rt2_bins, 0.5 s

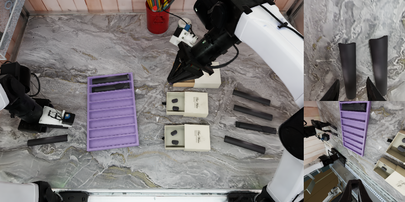R 310 -41 202, -26 65 -71, 9 -72 -69, 11. L 241 357 30, -1 0 -100, -100 9 1, 43. Camera 29 8 693, 40 1 -92, 0 -100 -1

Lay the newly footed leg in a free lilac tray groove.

0 128 128 128 128 128 128 255 128 128 121 128 128 128 135
